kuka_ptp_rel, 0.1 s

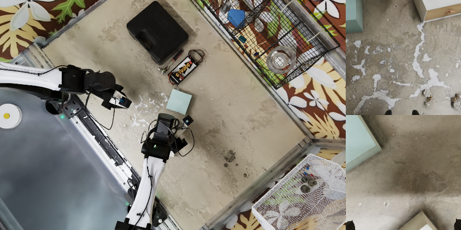R joints 37 90 55 -35 15 34, 290 -137 72, 39 -1 -92, -1 -100 1, 94. L joints -38 70 31 -11 20 21, 205 71 88, 25 -65 -72, -93 -38 2, 20. Camera 278 -135 924, 6 7 -100, 77 -63 0

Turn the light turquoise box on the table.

R: PTP_REL {A1 -0.37, A2 -0.31, A3 -4.74, A4 9.45, A5 -2.26, A6 -5.85}
R: GRIP(94.6)
L: PTP_REL {A1 -0.11, A2 -0.13, A3 -0.11, A4 0.16, A5 -0.05, A6 -0.03}
L: GRIP(21.2)
